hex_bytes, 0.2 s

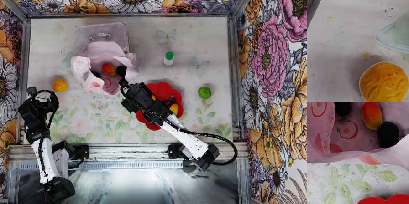R -96 1136 218, -46 77 44, 69 0 73, 80. L -521 1245 229, -16 59 79, 98 0 19, 94. Camera 1410, 0 99 16, 100 0 0

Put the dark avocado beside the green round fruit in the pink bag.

6E483874B7DA85182D00E800800800800800800010
